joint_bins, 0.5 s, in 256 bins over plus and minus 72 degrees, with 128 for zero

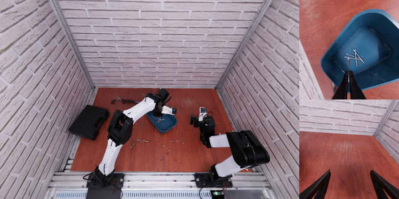R joints 6 90 20 50 10 -2, 386 -297 91, 93 -9 -36, -6 -99 10, 89. L joints -39 126 111 -54 0 64, 402 -19 103, 27 -22 -94, -93 18 -31, 3. Camera -115 71 882, 64 -1 -77, -1 -100 1

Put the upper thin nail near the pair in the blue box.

128 128 128 128 128 128 255 128 128 128 128 128 128 79
